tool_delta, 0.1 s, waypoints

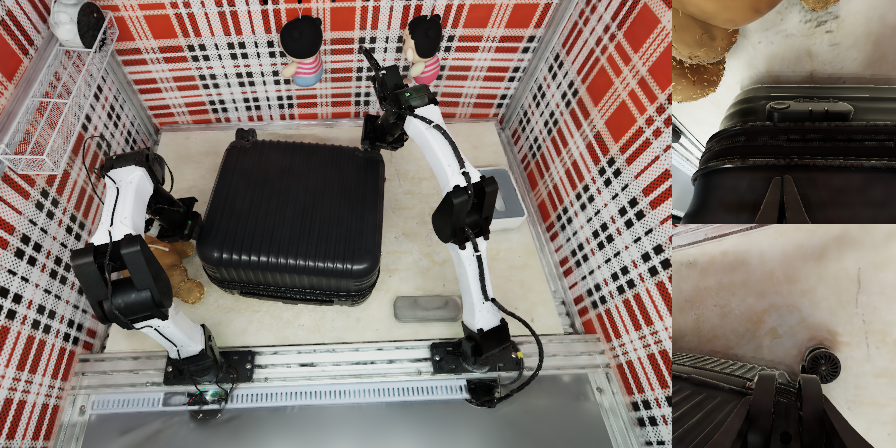R 91 749 679, -25 90 36, 96 27 -1, 46. L -317 775 416, 32 95 -5, 11 2 99, 0. Camera 930, 0 86 50, 100 1 0

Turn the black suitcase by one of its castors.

R472461510515492481457 L457459499499485489500
